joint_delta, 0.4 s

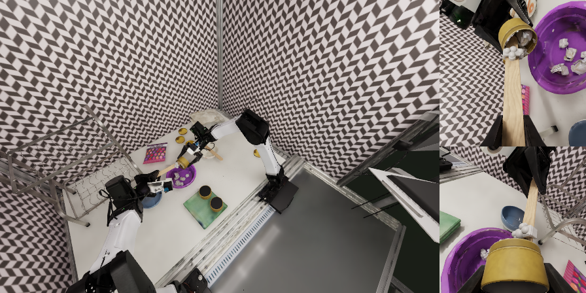R joints 15 121 79 -10 -71 -77, 400 -31 131, -6 96 -26, 89 17 42, 62. L joints -12 92 54 6 40 103, 400 111 174, 50 -76 -42, -38 24 -89, 19. Camera -33 141 765, 45 -45 -77, -71 -71 0

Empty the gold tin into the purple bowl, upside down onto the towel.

R500500500500500500459 L499502492500496501481
